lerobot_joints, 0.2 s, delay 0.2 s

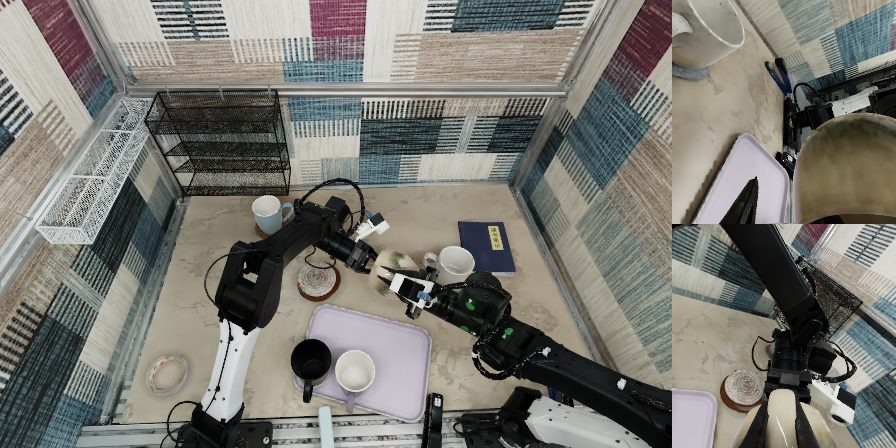R joints 42 54 30 22 -13 -35, 242 -43 270, 58 81 -7, 70 -46 55, 16. L joints -29 130 107 -63 74 21, 313 -54 164, -45 -85 -26, -48 -1 88, 36. Camera -120 60 883, 63 -1 -78, -3 -100 -1
{"right_j1.pos": 42.0, "right_j2.pos": 54.4, "right_j3.pos": 29.5, "right_j4.pos": 21.8, "right_j5.pos": -12.7, "right_j6.pos": -34.6, "right_grip.pos": 17, "left_j1.pos": -29.1, "left_j2.pos": 129.5, "left_j3.pos": 107.3, "left_j4.pos": -63.4, "left_j5.pos": 74.5, "left_j6.pos": 21.4, "left_grip.pos": 38}

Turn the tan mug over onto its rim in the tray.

{"right_j1.pos": 44.5, "right_j2.pos": 58.3, "right_j3.pos": 43.1, "right_j4.pos": -12.8, "right_j5.pos": -9.3, "right_j6.pos": -29.3, "right_grip.pos": 0, "left_j1.pos": -20.5, "left_j2.pos": 92.6, "left_j3.pos": 71.3, "left_j4.pos": -36.6, "left_j5.pos": 69.8, "left_j6.pos": 18.9, "left_grip.pos": 46}
